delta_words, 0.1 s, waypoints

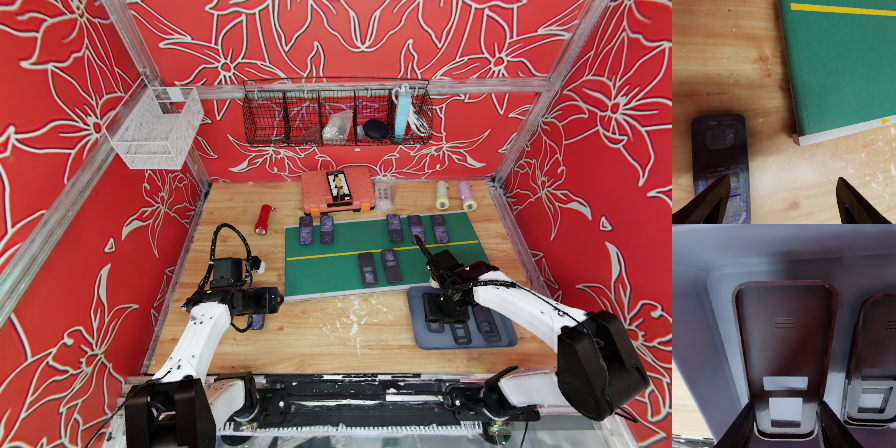R 257 820 297, -10 99 -1, 99 10 -3, 46. L -206 795 345, 30 87 40, 95 -30 -8, 76. Camera 864, -2 79 61, 100 2 0

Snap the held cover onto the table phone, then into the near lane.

R left 20 up 41 away 7 tipaway 1 ccw 2 tipleft 20 close 45 L right 63 up 19 away 3 tipnear 6 cw 4 tipright 19 open 1
